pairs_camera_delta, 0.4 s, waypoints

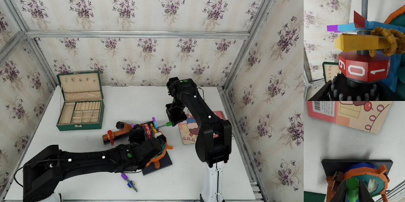R 102 105 868, -11 67 73, 35 72 -61, 18. L -59 147 814, -5 -42 90, 16 89 43, 69. Camera 867, 2 -65 -76

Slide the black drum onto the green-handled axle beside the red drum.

R: position x=+0 y=+0 z=+0 grip=-18 | L: position x=+0 y=+8 z=+10 rotation rx=-0.9 ry=-0.7 rz=+1.2 grip=-41
